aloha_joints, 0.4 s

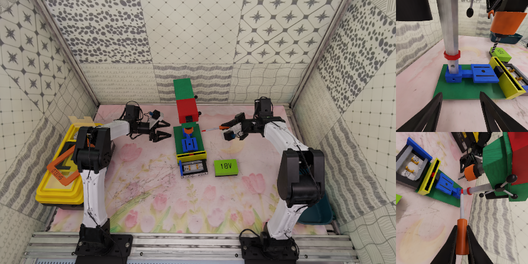R joints 3 104 79 -28 -50 -111, 434 -152 188, 35 79 -51, 57 26 78, 16. L joints -4 134 92 -15 66 52, 490 114 86, 16 -94 -31, -98 -18 3, 65. Camera -120 -50 883, 60 2 -80, 2 -100 0
[-0.078, 2.336, 1.611, -0.259, 1.158, 0.906, 0.71, 0.049, 1.812, 1.374, -0.481, -0.875, -1.943, 0.18]

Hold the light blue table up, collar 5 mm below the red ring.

[-0.095, 2.461, 1.651, -0.022, 1.181, 0.791, 0.72, -0.037, 2.047, 1.557, -0.419, -0.994, -1.889, 0.00]
